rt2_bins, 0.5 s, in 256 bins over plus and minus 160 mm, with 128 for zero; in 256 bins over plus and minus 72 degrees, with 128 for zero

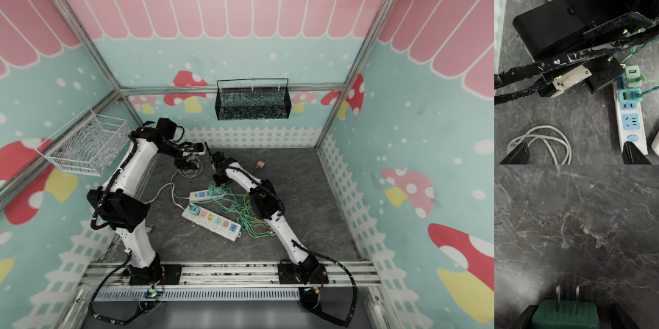R 457 76 16, 26 27 -93, 61 -79 -6, 54. L 427 168 237, 25 -50 -83, -97 -6 -25, 70. Camera -58 -76 795, 63 0 -77, -1 -100 0

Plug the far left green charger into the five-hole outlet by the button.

0 130 129 131 128 127 128 255 128 128 128 128 128 128 64
